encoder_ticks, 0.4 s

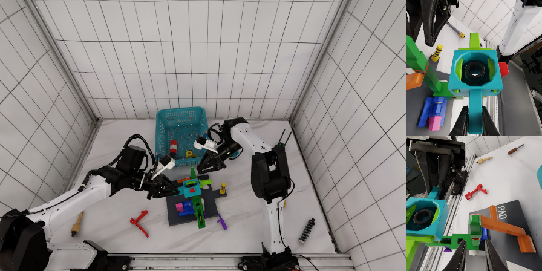R joints 18 124 106 -93 -62 -80, 301 -52 183, -43 79 -43, 84 19 -50, 22. L joints -28 76 50 -25 59 8, 202 35 204, -13 -91 -39, -80 -14 58, 14. Camera -123 -60 886, 65 0 -76, 0 -100 0
2248,3455,3249,995,1339,1140,22,1731,2913,2619,1763,2724,2140,14

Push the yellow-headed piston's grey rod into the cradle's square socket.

2248,3455,3249,995,1339,1140,22,1702,2930,2553,1896,2672,2112,0
